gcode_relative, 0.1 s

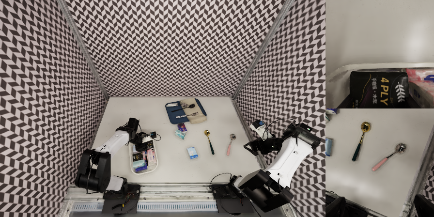R 183 -395 233, 44 20 -88, 38 -92 -2, 89. L 251 171 72, 10 -50 -86, -98 -21 1, 52. Camera -113 69 885, 63 0 -77, 0 -100 -1

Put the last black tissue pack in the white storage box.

T2 G91 G1 X0.0 Y-0.2 Z-0.6 A0.1 B0.1 C0.0 S67.1
